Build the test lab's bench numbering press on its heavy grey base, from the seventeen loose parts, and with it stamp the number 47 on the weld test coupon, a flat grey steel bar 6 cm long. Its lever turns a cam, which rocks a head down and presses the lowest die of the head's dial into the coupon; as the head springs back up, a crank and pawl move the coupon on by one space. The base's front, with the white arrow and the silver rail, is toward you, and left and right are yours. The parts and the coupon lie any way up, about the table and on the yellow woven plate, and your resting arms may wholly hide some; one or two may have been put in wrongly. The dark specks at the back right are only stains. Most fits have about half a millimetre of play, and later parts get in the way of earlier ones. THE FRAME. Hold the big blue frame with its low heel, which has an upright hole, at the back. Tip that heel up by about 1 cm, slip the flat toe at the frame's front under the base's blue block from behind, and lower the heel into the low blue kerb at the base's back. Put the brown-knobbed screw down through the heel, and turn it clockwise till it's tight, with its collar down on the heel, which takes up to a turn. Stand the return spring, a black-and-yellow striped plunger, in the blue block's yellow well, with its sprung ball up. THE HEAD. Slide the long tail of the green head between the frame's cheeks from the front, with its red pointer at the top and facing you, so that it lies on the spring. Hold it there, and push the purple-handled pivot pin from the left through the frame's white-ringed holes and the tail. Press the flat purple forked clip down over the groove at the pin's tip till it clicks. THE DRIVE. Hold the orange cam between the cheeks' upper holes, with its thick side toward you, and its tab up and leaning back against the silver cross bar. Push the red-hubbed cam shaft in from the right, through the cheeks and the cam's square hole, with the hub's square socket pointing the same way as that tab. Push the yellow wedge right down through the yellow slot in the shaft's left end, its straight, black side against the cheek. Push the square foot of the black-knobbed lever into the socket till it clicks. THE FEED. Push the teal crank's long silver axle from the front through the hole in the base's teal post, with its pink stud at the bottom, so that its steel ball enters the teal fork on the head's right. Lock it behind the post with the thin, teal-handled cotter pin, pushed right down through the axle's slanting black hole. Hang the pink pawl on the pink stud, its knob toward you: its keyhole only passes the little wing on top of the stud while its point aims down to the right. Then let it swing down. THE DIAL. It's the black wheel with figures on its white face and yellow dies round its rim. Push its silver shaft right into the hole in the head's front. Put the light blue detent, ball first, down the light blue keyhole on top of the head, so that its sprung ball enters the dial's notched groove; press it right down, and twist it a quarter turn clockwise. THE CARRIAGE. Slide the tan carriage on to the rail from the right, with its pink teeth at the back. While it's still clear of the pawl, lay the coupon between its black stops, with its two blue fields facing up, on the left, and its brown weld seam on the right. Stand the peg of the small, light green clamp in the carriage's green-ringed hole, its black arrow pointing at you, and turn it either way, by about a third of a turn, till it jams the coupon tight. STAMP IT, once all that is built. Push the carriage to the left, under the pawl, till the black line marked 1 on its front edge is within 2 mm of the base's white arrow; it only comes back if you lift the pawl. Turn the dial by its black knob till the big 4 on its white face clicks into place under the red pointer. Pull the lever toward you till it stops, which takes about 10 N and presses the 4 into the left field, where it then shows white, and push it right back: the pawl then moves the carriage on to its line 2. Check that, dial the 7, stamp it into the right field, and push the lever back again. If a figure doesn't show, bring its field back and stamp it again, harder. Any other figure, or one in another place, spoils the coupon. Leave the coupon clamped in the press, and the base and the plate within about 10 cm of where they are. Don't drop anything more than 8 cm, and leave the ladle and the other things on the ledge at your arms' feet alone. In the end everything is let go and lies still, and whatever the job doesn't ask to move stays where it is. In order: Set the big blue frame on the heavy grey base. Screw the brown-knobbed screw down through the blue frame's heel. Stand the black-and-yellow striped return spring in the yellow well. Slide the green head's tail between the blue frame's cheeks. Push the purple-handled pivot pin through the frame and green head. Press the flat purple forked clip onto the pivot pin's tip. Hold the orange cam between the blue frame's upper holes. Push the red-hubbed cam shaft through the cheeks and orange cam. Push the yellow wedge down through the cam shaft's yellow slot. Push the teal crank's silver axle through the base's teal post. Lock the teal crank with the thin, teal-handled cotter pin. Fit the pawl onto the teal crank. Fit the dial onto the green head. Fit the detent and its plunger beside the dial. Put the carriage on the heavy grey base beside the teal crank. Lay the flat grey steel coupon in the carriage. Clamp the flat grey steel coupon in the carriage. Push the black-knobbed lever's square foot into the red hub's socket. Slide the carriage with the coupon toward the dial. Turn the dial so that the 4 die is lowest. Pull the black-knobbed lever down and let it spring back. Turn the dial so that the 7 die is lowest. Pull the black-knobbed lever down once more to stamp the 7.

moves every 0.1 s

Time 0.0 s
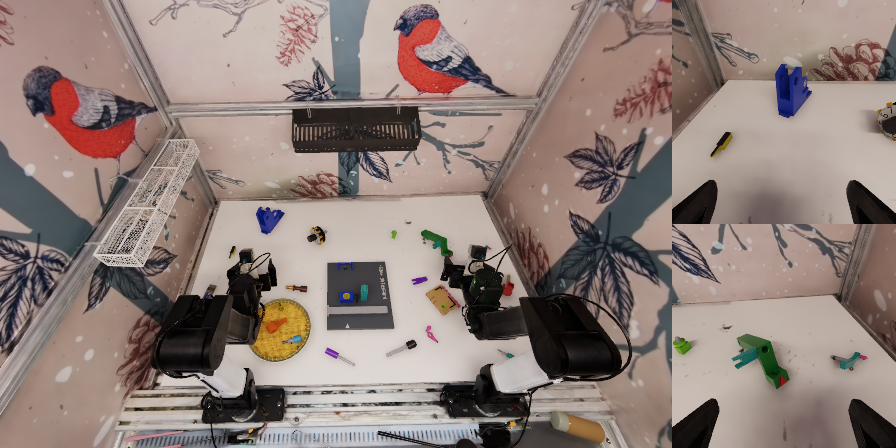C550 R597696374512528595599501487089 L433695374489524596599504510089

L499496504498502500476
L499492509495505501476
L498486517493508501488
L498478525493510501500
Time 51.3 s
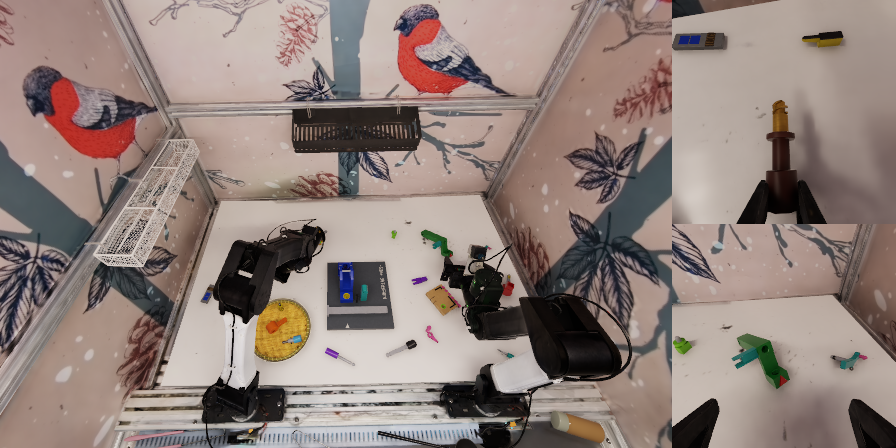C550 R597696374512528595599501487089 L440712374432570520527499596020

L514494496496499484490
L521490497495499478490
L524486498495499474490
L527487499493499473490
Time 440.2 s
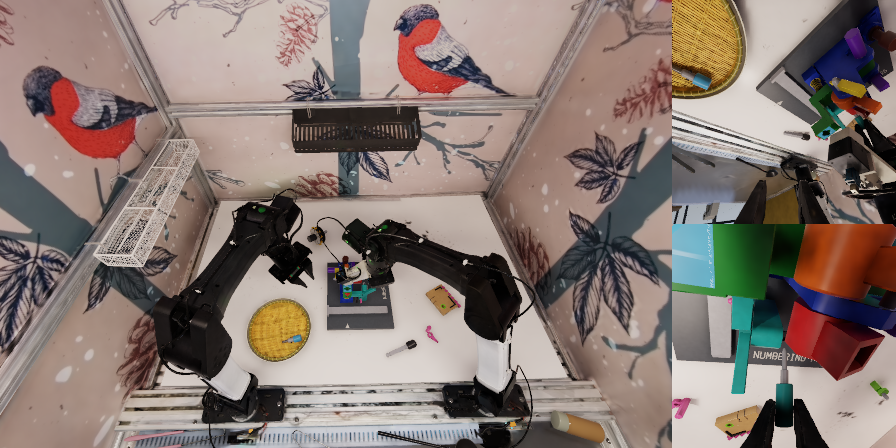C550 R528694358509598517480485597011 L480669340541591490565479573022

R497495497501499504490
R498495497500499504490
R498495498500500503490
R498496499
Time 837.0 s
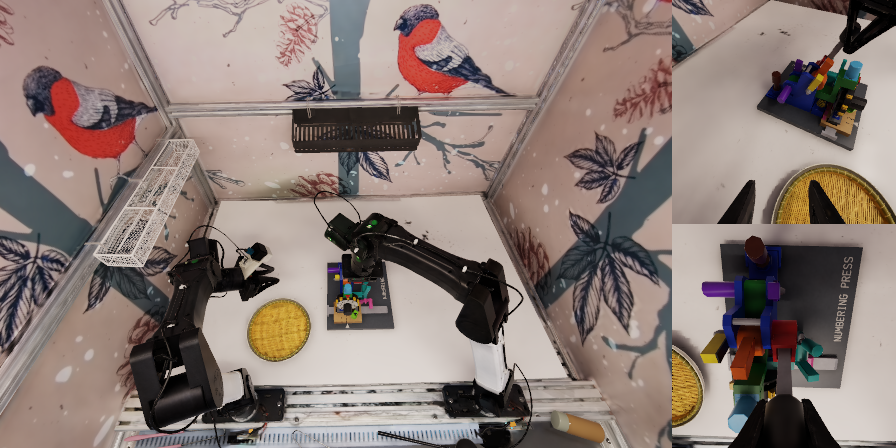C550 R515682350499599516600501502021 L456677351576552538546498411036

R496499547517503500500
R496502543515503499500
R497504539514503499500
R497505539513503499500
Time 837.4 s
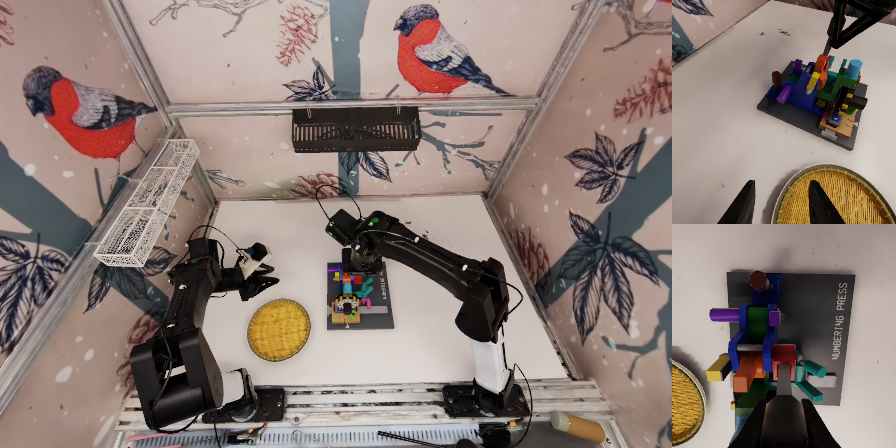C550 R514682356498597524600502502021 L456677351576552538546498411036

R497505535512503499500
R497506532511502499500
R497507530510502498500
R497508530510502498500
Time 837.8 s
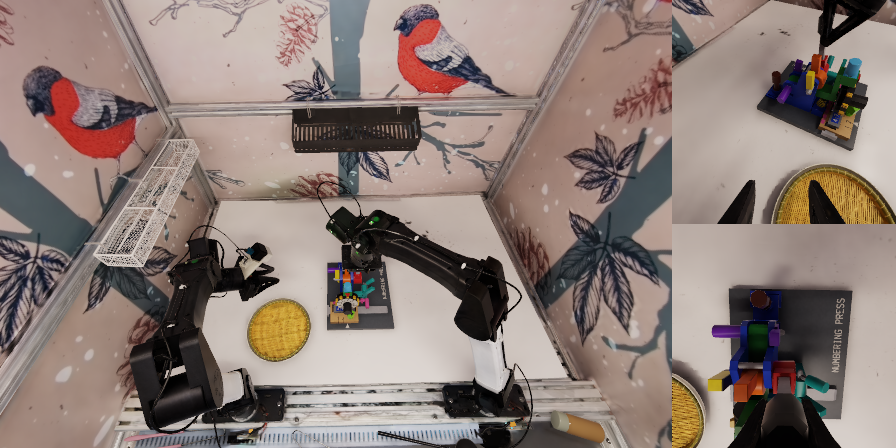C550 R514682360498596528600502501021 L456677351576552538546498411036

R497509530510502499500
R498508527508502499500
R498507523507502499500
R498507520506502499500
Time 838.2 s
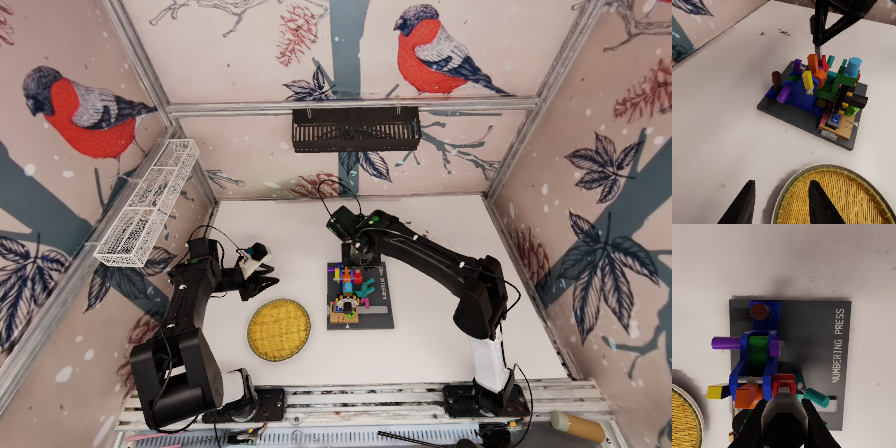C550 R514683363498595532600502501021 L456677351576552538546498411036

R498506518506502498500
R498506516505502499500
R498505515505502499500
R498505513504502499500
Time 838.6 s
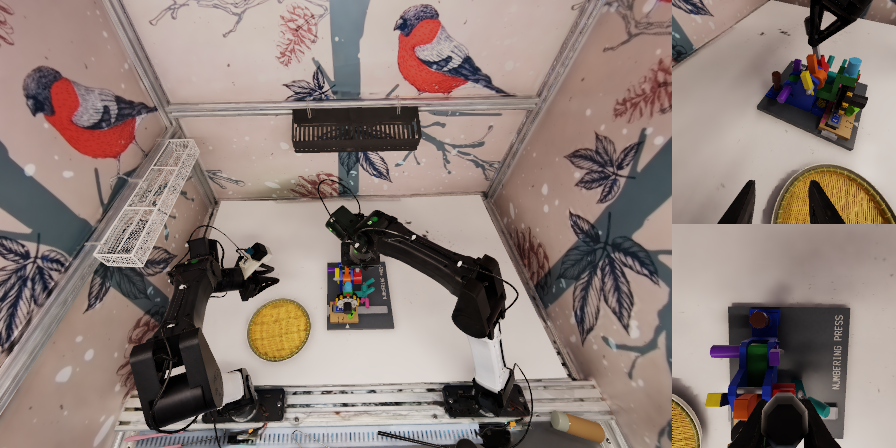C550 R514684365499594534600501500021 L456677351576552538546498411036

R498503510503501499500
R498502507
R498502507
R499501503501500500490
R499500500500500500490
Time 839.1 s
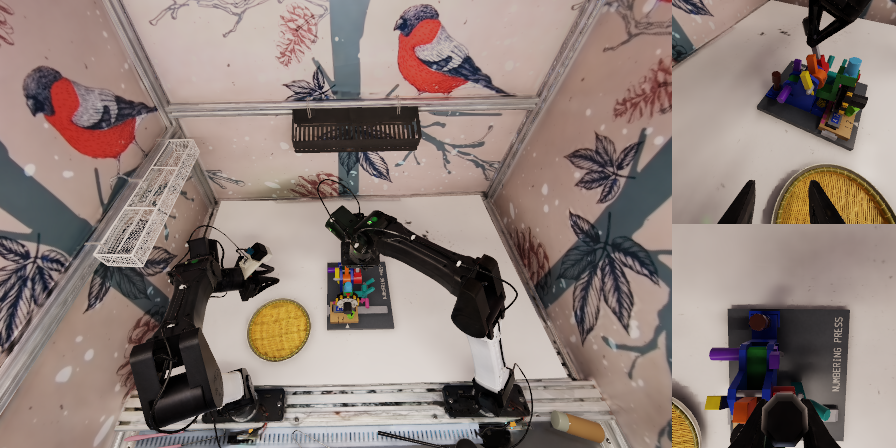C550 R514684365499594534600501500021 L456677351576552538546498411036

R500500500500500500517
R500500500500500500517
R500500499500500500512
R500500495
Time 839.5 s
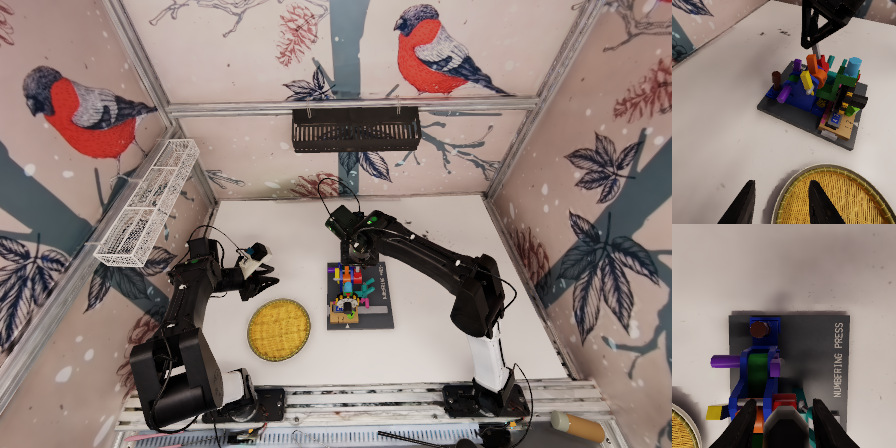C550 R514684367499593537600501500036 L456677351576552538546498411036

R501500493
R501500493
R501493491
R501485489
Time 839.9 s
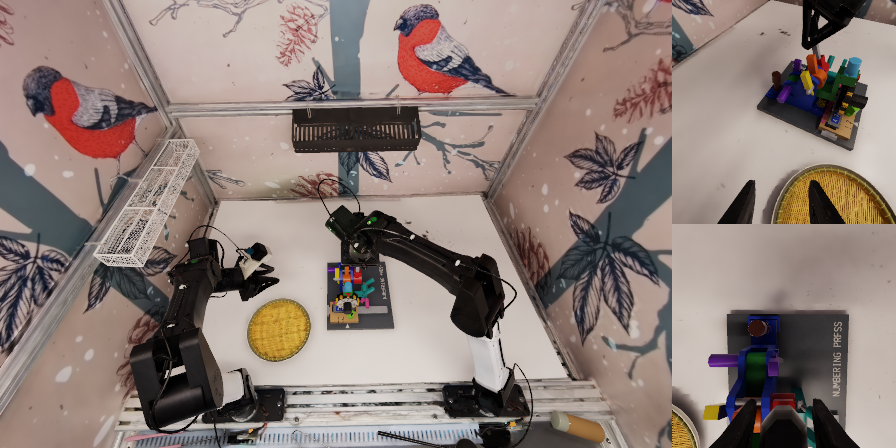C550 R515684367500593536600500500036 L456677351576552538546498411036

R501478488
R499470488
R498475491
R499482493
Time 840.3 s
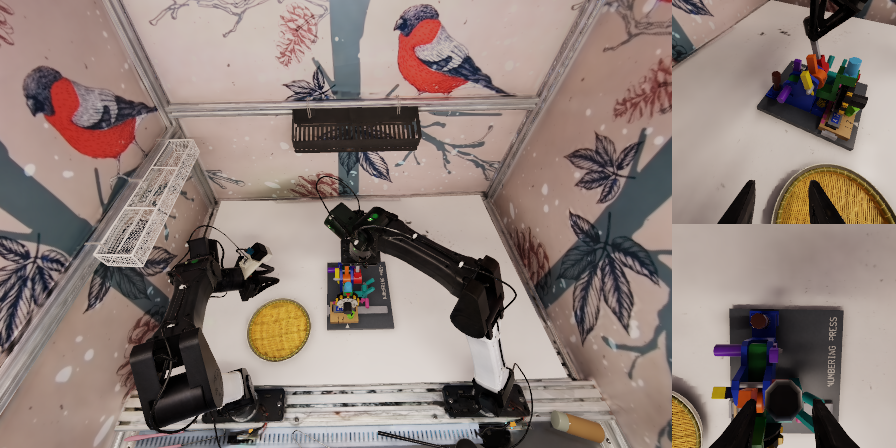C550 R514680365501594535600499501036 L456677351576552538546498411036

R501488494
R500488496
R498488497
R498488497500501503500
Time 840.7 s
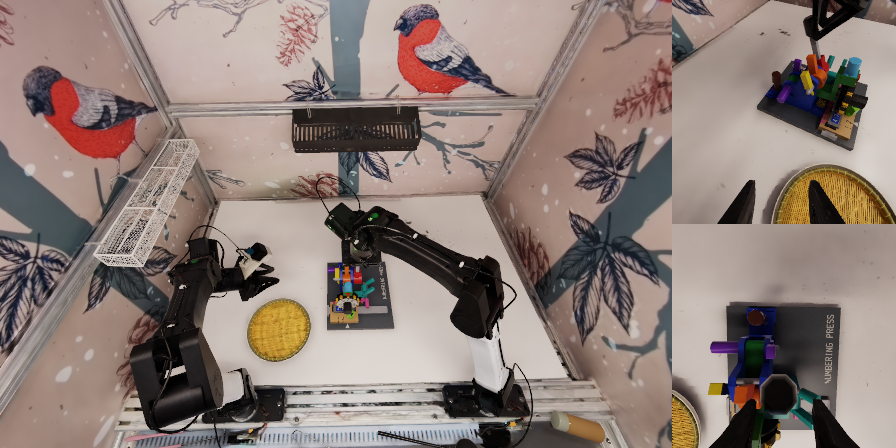C550 R515679364501594534600498501036 L456677351576552538546498411036

R498489497501501503500
R498492497
R499494497
R499494498
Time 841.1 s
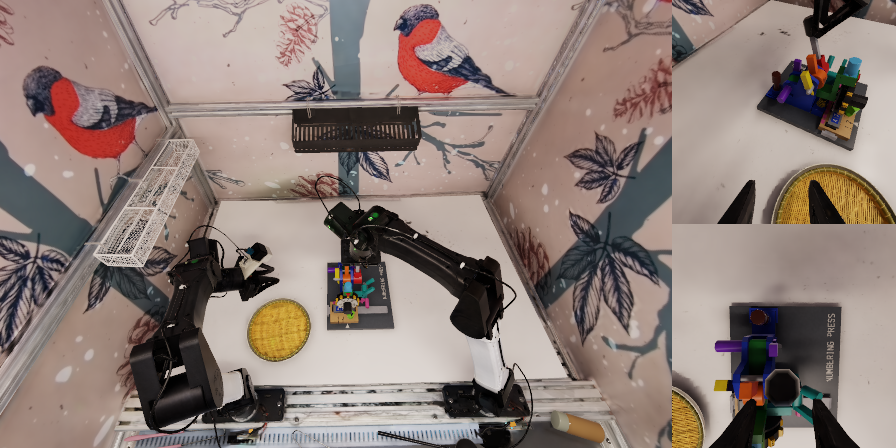C550 R515679364501594534600499500036 L456677351576552538546498411036

R500494499
R500495499
R500496500
hold
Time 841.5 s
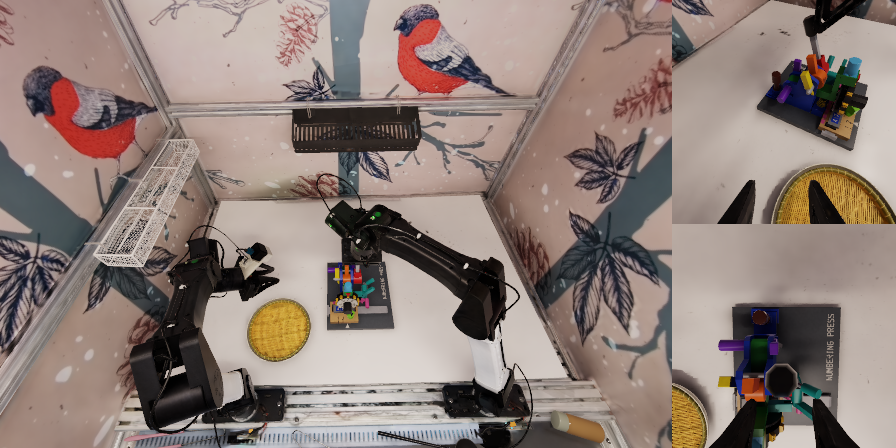C550 R515677363499594535600501500036 L456677351576552538546498411036

hold
R499502500
hold
hold
R500502501
R500502501
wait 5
R505486500503494502500
R509471498506489504500
R517460496510483506500
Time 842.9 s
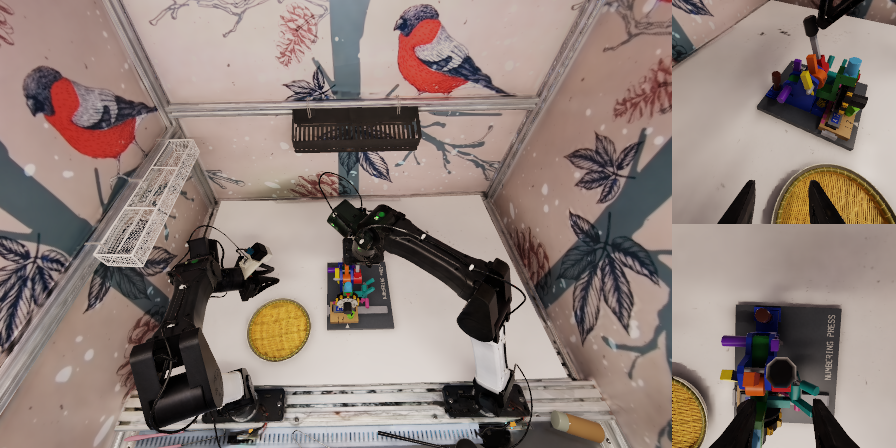C550 R516673362496593536600502505036 L456677351576552538546498411036

R524454496513480508500
R529462496514478508500
R528472498514476507500
R528486498514475506500
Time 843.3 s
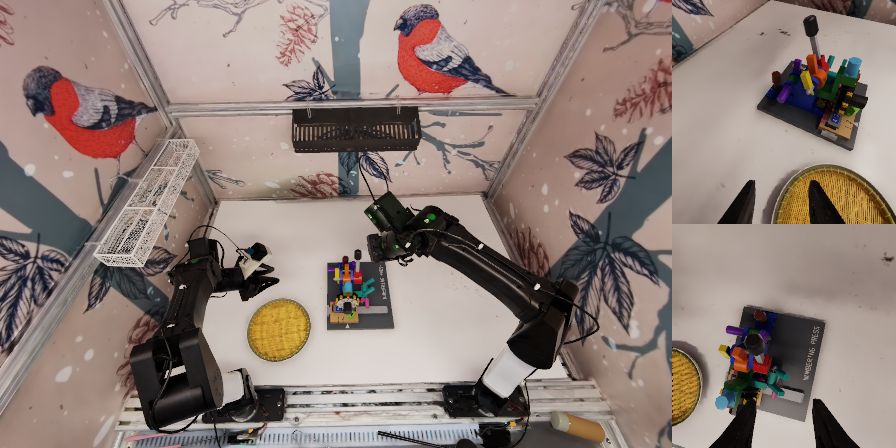C550 R528662359481587545597509524036 L456677351576552538546498411036

R527492499515473507500
R528498498515473508500
R527498499517472509500
R524501498518472509500
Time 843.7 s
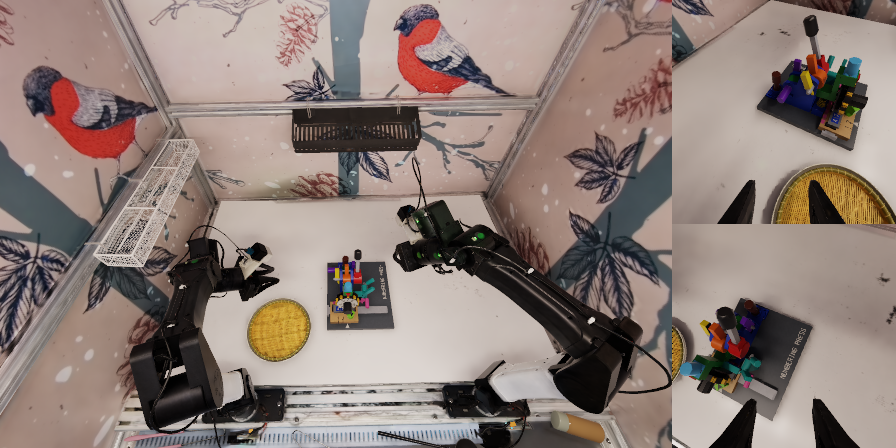C550 R543663357467581548590511543036 L456677351576552538546498411036

R522504498518471509500
R509501500514476507500
R508503500514476507500
R509506499515475508500
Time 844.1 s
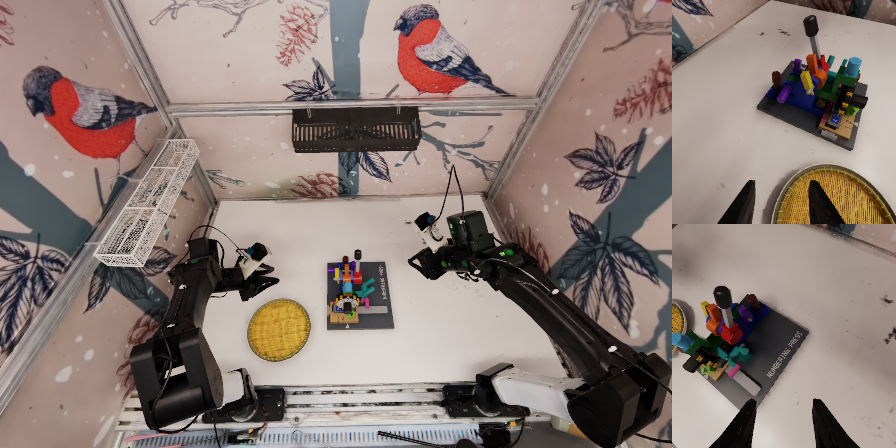C550 R552666356453574549580511559036 L456677351576552538546498411036

R518514495515475508500
R517512494515474508500
R504504496514477507500
R500504496514477507500
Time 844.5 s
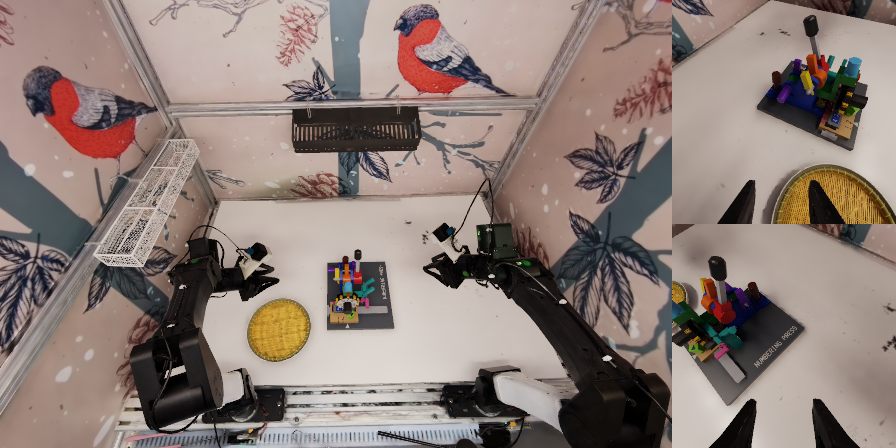C550 R561672355442567547569509572036 L456677351576552538546498411036

R499505495513479507500
R503508494511481506500
R501507495509483505500
R499508495508484505500
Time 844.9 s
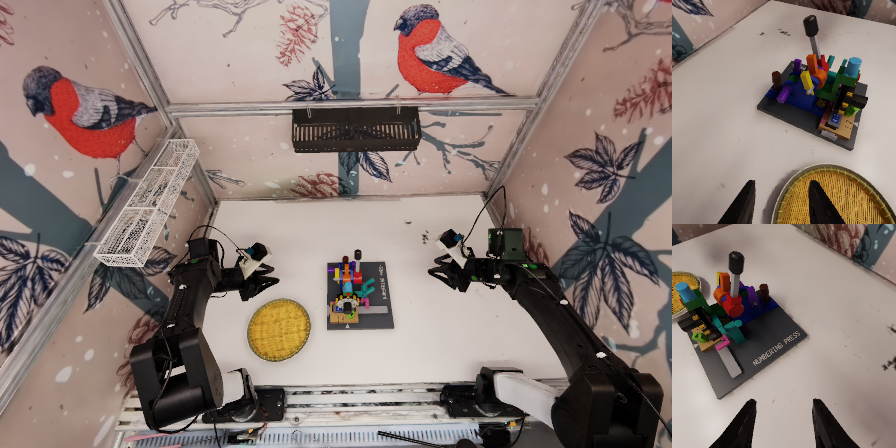C550 R563673355434560545559504581036 L456677351576552538546498411036

R498510495505485506500
R498512494504487506500
R498511494504488506500
R498511493503488506500
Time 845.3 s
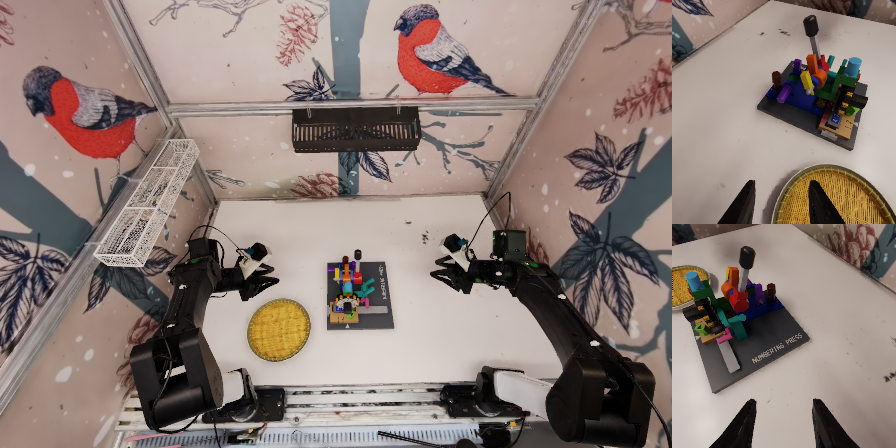C550 R565675355429556542551500586036 L456677351576552538546498411036

R498510493503488506500
R497508493501490505500
R495506492500493505500
R494504493499495505500
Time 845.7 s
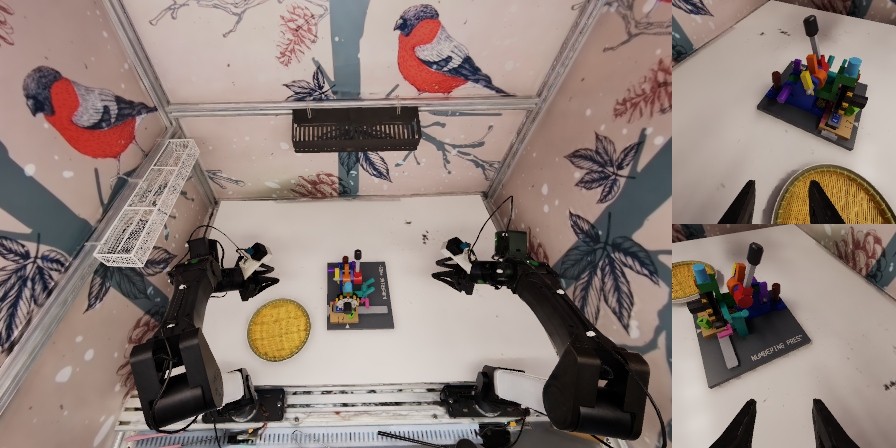C550 R566676355426554540546497589036 L456677351576552538546498411036

R494504493498496505500
R495504494497496505500
R495505494497497505500
R496505495497498504500
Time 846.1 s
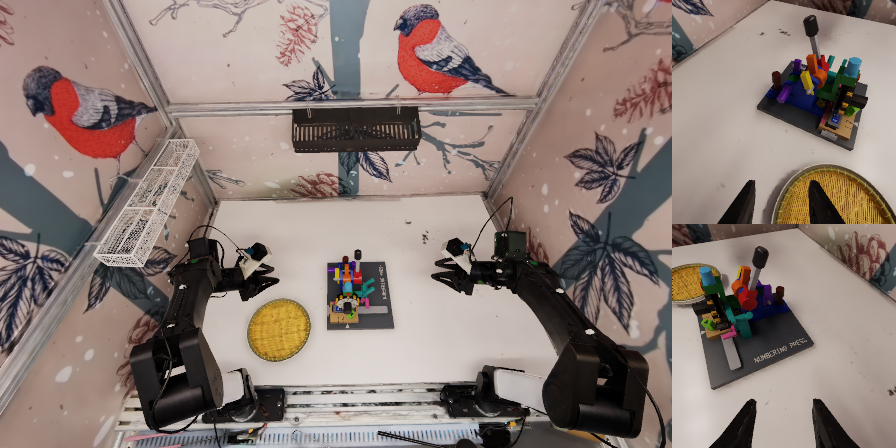C550 R565677354424553538544499590036 L456677351576552538546498411036

R497504496497499503500
R498501498
hold
hold
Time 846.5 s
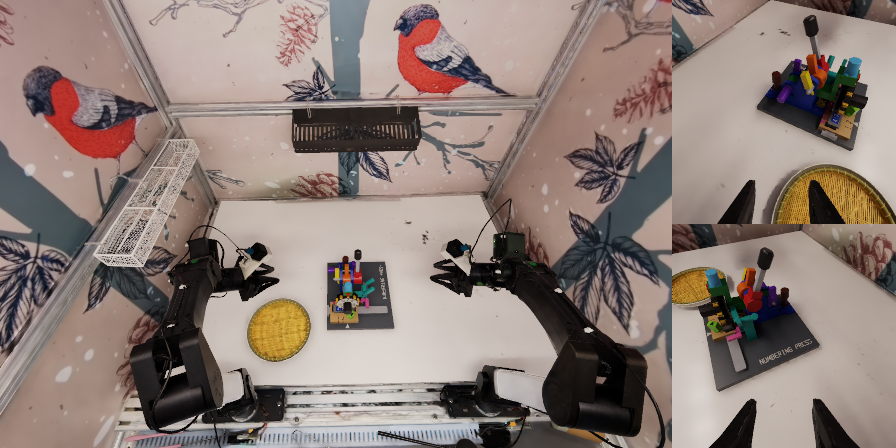C550 R564677353422551537543501590036 L456677351576552538546498411036

hold
hold
L506495502503496501470
L511490503506492503470
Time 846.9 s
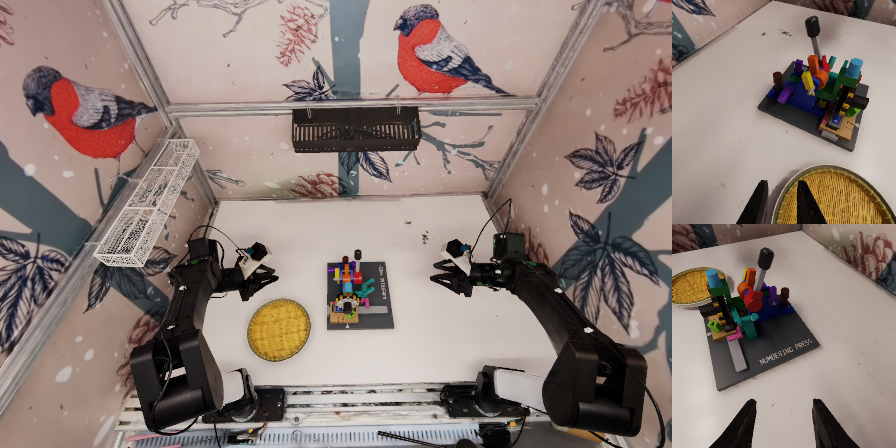C550 R564677353422551537543501590036 L456677350576552540547499412011

L517487502509489504486
L520486504510486504500
L520491504510484504500
L521494505510481503500
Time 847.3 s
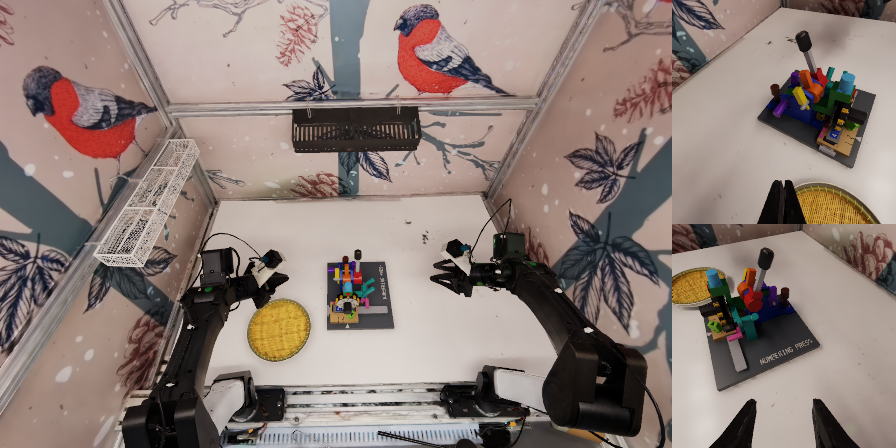C550 R564677353422551537543501590036 L465674346571550550553509416002

L519495505510481503500
L516495507510480502500
L512495509510480502500
L511496509510480501500
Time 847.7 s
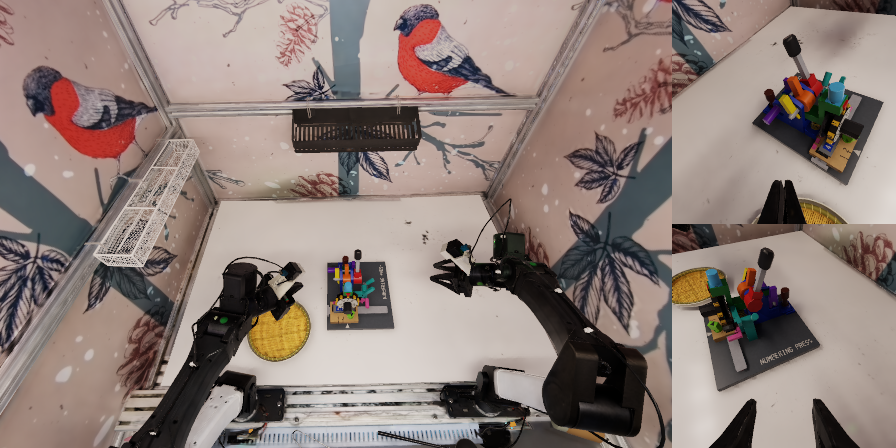C550 R564677353422551537543501590036 L475676342564550558559516421002

L510495508511481501500
L509493508511481500500
L507492508512481499500
L507492509512481499500
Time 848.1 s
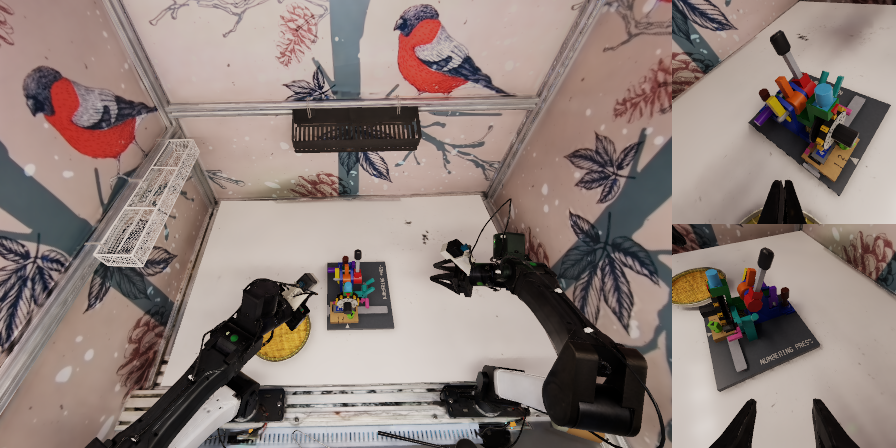C550 R564677353422551537543501590036 L481679338557550565564522427002

L507492508512481498500
L508491507512482498500
L508491507512482497500
L509493507512481497500
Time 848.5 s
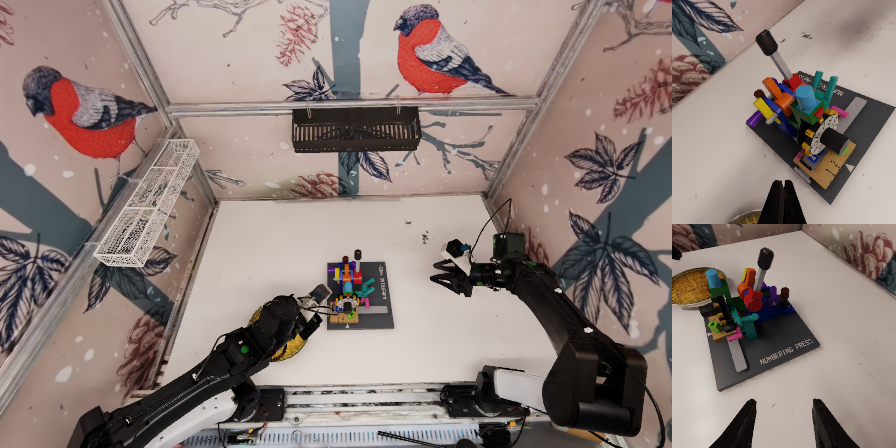C550 R564677353422551537543501590036 L487682334551548572568529432002

L510495505512481496500
L511495504512481495500
L512496503513480495500
L513496502513479494500
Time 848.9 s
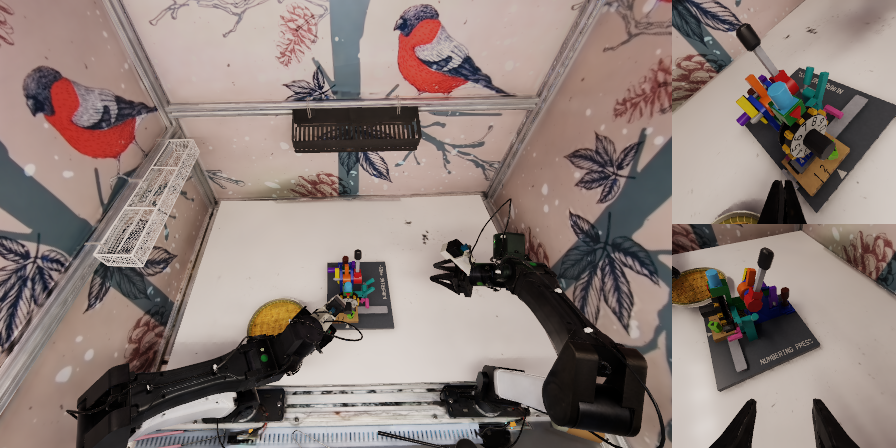C550 R564677353422551537543501590036 L493687331543546578571537439002

L514499500514478494500
L514501500515477493500
L515503499516477492500
L515501500516477491500
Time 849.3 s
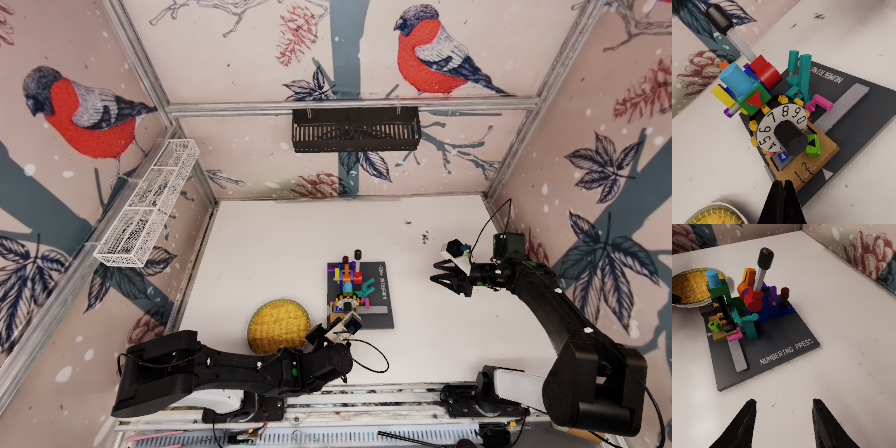C550 R564677353422551537543501590036 L499696327531541586573548451002

L512490504515480488500
L511487505514482486500
L507489505514483488500
L507496503512485491500
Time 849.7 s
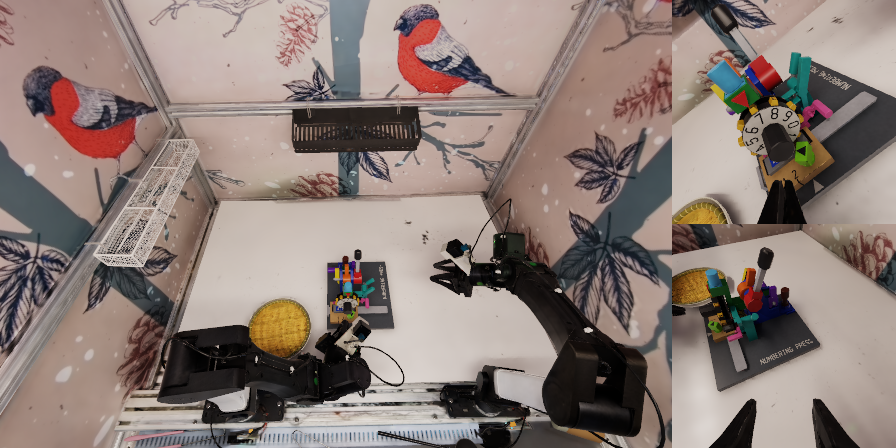C550 R564677353422552537543501590036 L503699326522533592579549464002

L506497502511487493500
L503494503510489493500
L501491505509491493500
L500491508508492494500
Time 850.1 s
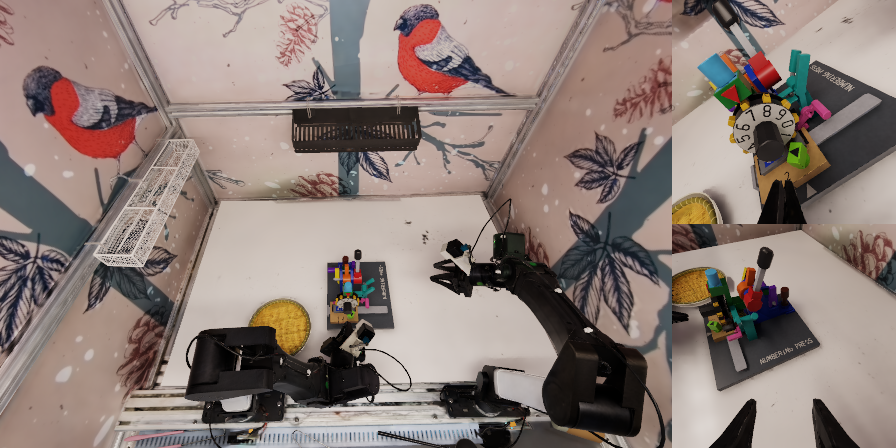C550 R564677353423552537543501590036 L504701326517529594582549470002

L500491510508493495500
L500493511507493496500
L499493513507493497500
L498493510507494498500
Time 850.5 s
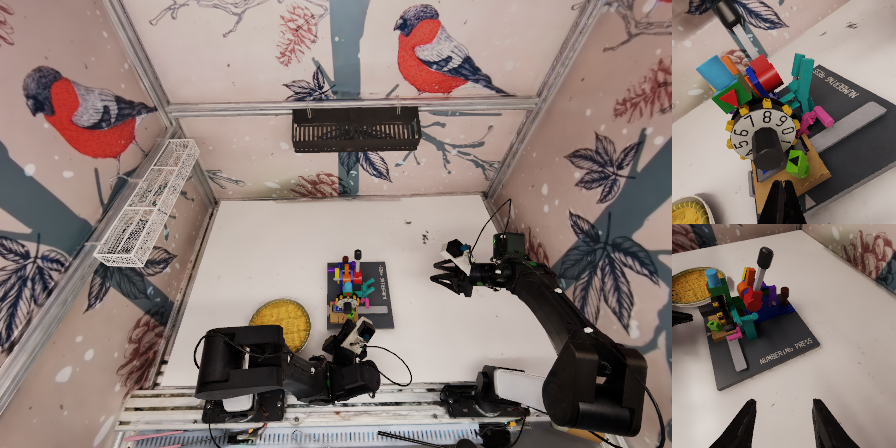C550 R564677353423552537544501590036 L505701329516527595584547473002

L498492507506495498500
L497492504506496499500
L496494504505495499500
L495495504505495500500
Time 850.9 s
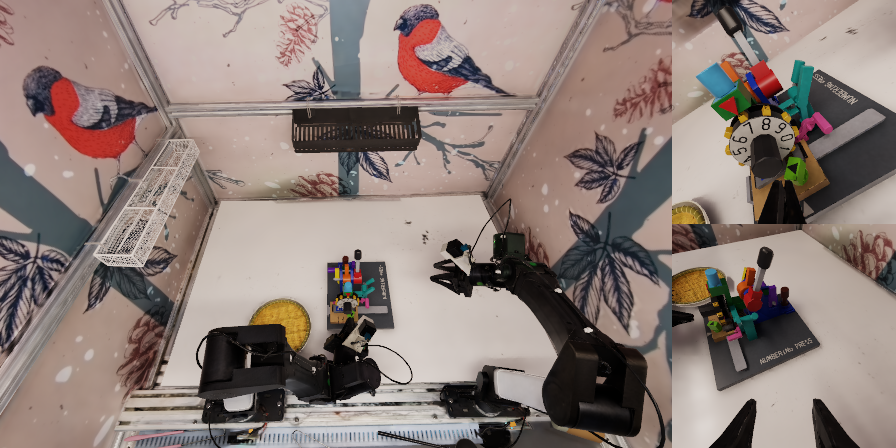C550 R564677353423552537544501590036 L506701329517525595585546473002

L494495504505495500500
L495495503504495500500
L496496502503497500500
L497497501502498500500
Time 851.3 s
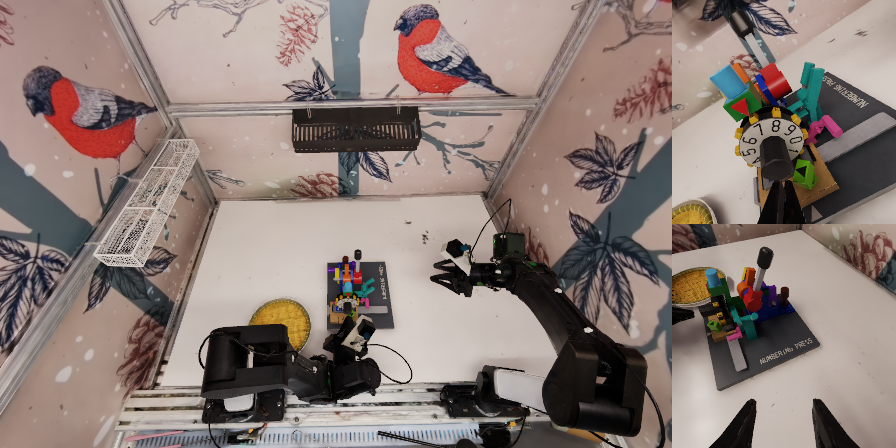C550 R564677353423552537544501590036 L505700330513522597586547478002

hold
hold
hold
hold
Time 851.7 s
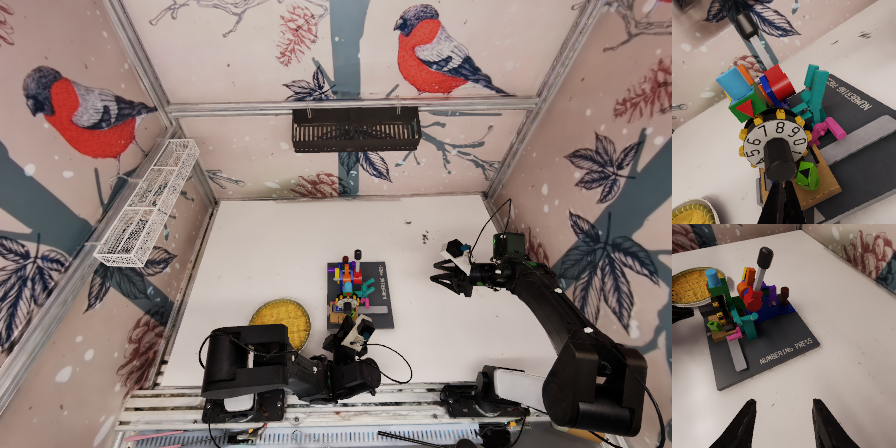C550 R564677353423552537544501590036 L505699330512521597586547479002

hold
L501501503
L501501506
L501501507
L502501505
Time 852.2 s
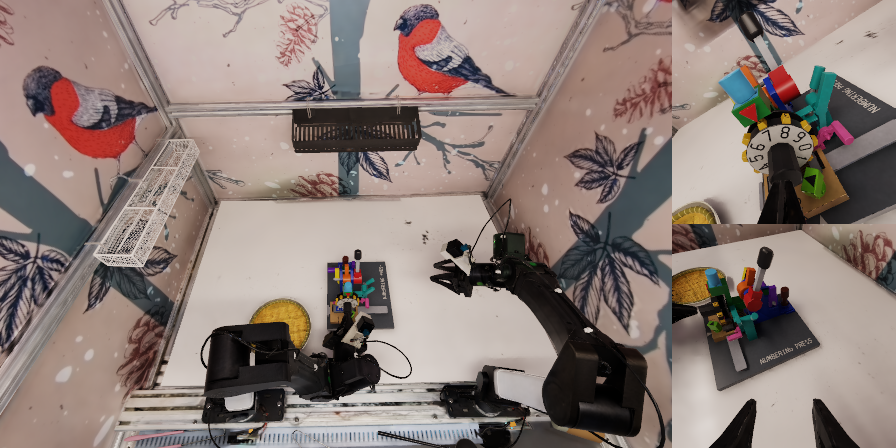C550 R564677353423552537544501590036 L504699332510520597586547481002

L503502503
L503504503498503500500
L503505503498503501500
L503505503498503501500
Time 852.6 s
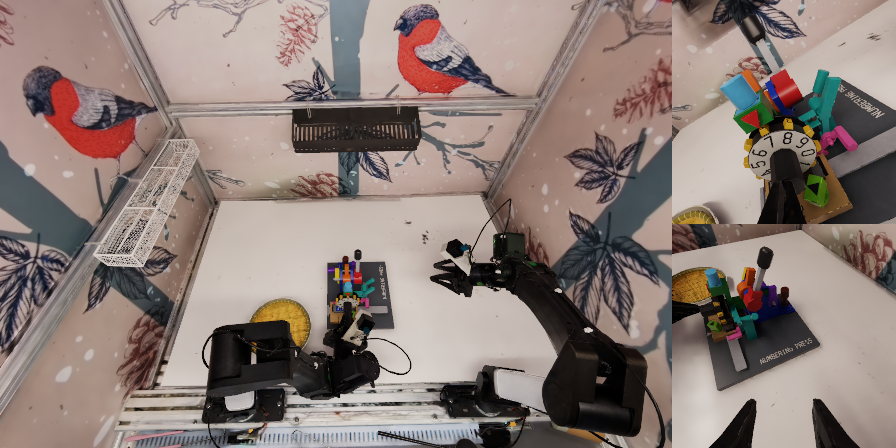C550 R564677353423552537544501590036 L504698333510519598586547482002

L503505504498503501500
L502506503497503500500
L500500500500500500500
hold
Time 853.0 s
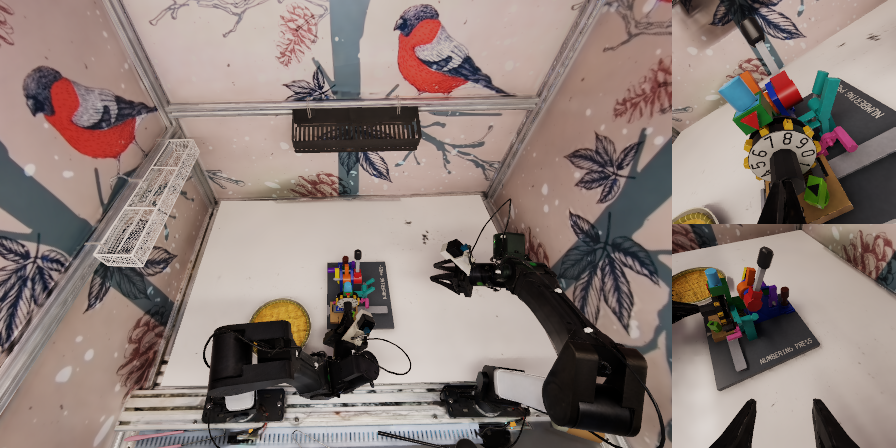C550 R564677353423552537544501590036 L504698333510519598586548482002

hold
hold
L499497490499501500534
L499494479498503500534
L495483483494508497518
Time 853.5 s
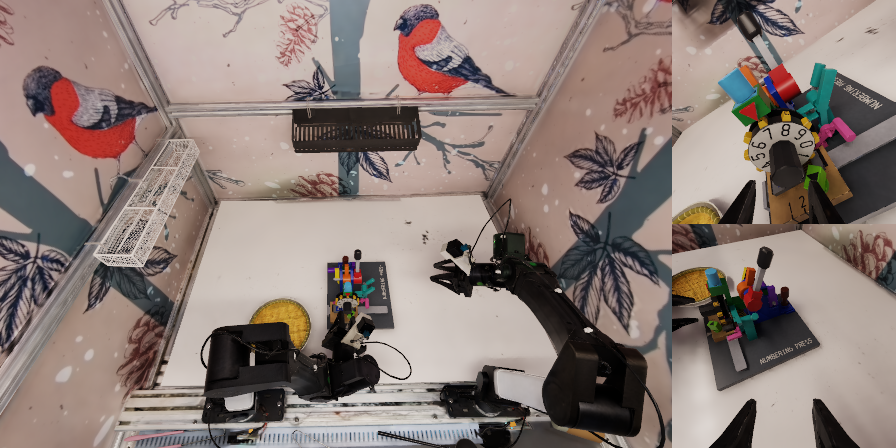C550 R564677353423552537544501590036 L504698330512520597584550480036

L492471491491513494500
L486470502488515493500
L484478505487519497500
L488488505487521501500
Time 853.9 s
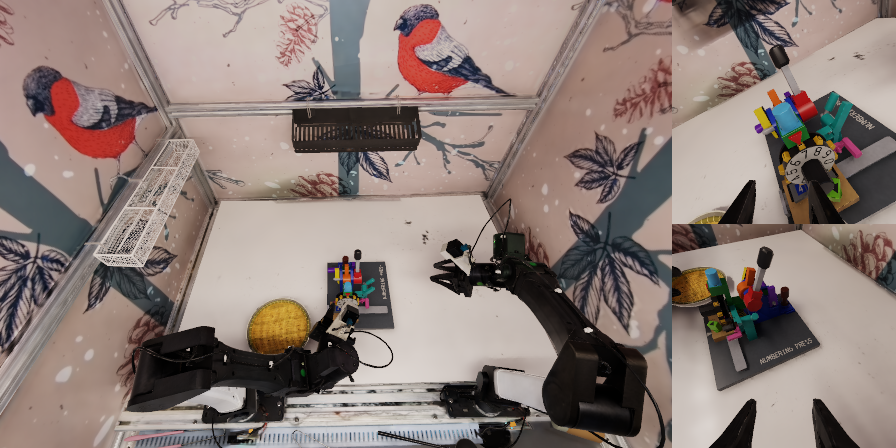C550 R564677353423552537544501590036 L498686332523525594588536469036

L491493503487523503500
L494496501488523503500
L495498499488523503500
L495500497489522503500
